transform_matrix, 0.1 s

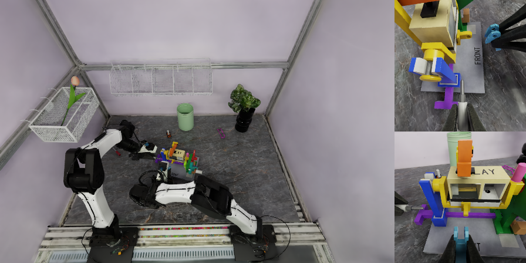R 269 82 100, 93 -19 -32, -21 -98 -3, 14. L 345 171 105, -7 -69 -72, -97 21 -11, 10. Camera -117 -55 878, 63 -1 -77, -2 -100 0
right matrix: 0.304 -0.212 0.929 0.269 -0.096 -0.977 -0.192 0.082 0.948 -0.031 -0.317 0.100; gripper: 0.014
left matrix: -0.231 -0.971 -0.069 0.345 -0.689 0.213 -0.693 0.171 0.687 -0.113 -0.718 0.105; gripper: 0.010

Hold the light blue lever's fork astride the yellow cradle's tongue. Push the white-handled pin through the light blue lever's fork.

right matrix: 0.232 -0.244 0.942 0.277 -0.074 -0.970 -0.233 0.076 0.970 -0.016 -0.243 0.089; gripper: 0.000
left matrix: -0.222 -0.966 -0.136 0.334 -0.649 0.250 -0.719 0.164 0.728 -0.071 -0.682 0.107; gripper: 0.000
